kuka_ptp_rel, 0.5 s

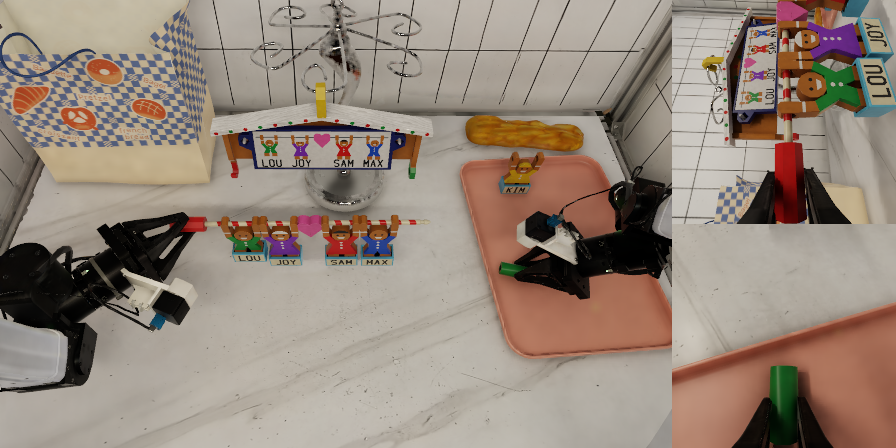R joints -19 122 77 -49 -46 -96, 378 -305 20, 18 70 -70, 97 -25 0, 19. L joints 7 102 25 77 54 87, 374 207 153, 67 -74 0, -5 -4 -100, 20. Camera 4 5 714, 56 -1 -83, -1 -100 1

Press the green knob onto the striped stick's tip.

R: PTP_REL {A1 3.27, A2 -8.81, A3 -7.03, A4 13.87, A5 -2.48, A6 1.12}
R: GRIP(0.0)
L: PTP_REL {A1 0.92, A2 0.39, A3 0.96, A4 -1.87, A5 -3.15, A6 1.71}
L: GRIP(0.0)
